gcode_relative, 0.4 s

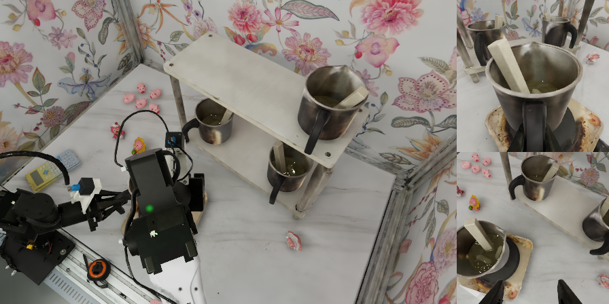R 257 -75 322, 64 31 -70, 47 -88 5, 49. L 183 102 167, 81 -52 -26, -54 -84 1, 18. Camera 51 -301 880, 47 28 -84, 51 -86 0

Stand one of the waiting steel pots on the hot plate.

T1 G91 G1 X-13.4 Y37.6 Z-25.8 A-2.1 B5.3 C4.0 S50.2
T2 G91 G1 X-1.0 Y0.9 Z-14.1 A-0.1 B0.1 C0.2 S0.0
